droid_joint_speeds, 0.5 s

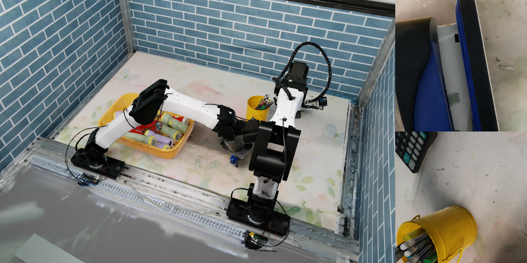R joints 0 70 63 -45 0 71, 327 -303 212, 60 0 -80, -75 -33 -57, 40. L joints -72 137 114 -50 -24 -48, 224 -178 46, 47 -13 -87, -35 -93 -5, 48. Camera -590 -328 992, 65 26 -72, 37 -93 0

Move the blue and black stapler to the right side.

[0.00, 0.00, 0.00, 0.00, 0.00, 0.00, 0.57, 0.00, 0.03, -0.04, 0.06, -0.01, 0.00, 0.96]
